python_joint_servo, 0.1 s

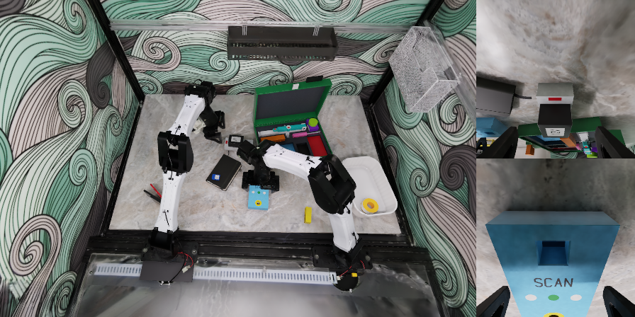R joints 48 120 90 -64 -5 51, 240 -17 34, -12 0 -99, -5 -100 1, 92. L joints -11 146 142 -84 22 -96, 473 148 80, -4 -37 -93, 100 -10 -1, 74. Camera -159 45 956, 50 3 -86, 3 -100 -1
right.servo_j([0.829, 2.099, 1.562, -1.120, -0.094, 0.883])
right.gripper.move(0.092)
left.servo_j([-0.186, 2.547, 2.471, -1.470, 0.385, -1.672])
left.gripper.move(0.074)

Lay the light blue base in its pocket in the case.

right.servo_j([0.832, 2.117, 1.560, -1.103, -0.095, 0.887])
